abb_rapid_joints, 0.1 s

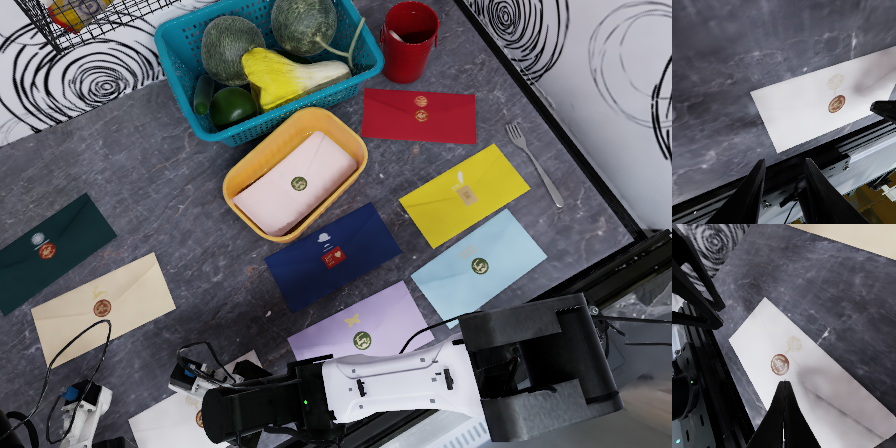R joints 73 120 71 3 -1 34, 157 200 42, 19 67 -72, 67 -62 -41, 0. L joints 21 83 44 -67 9 36, 150 335 60, -18 -26 -95, -19 -94 29, 43. Camera 138 11 743, 26 -14 -96, -48 -88 0
T_ROB_R: MoveAbsJ [72.8,120.5,71.4,2.6,-1.4,34.4], vmax, fine, tool0;
T_ROB_R: g_MoveTo 0.0;
T_ROB_L: MoveAbsJ [21.4,82.6,43.9,-67.1,9.2,35.8], vmax, fine, tool0;
T_ROB_L: g_MoveTo 42.5;

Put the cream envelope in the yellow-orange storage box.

T_ROB_R: MoveAbsJ [72.9,120.5,71.4,2.6,-1.3,34.4], vmax, fine, tool0;
T_ROB_L: MoveAbsJ [21.5,82.9,43.9,-66.5,9.3,35.7], vmax, fine, tool0;
T_ROB_L: g_MoveTo 42.1;
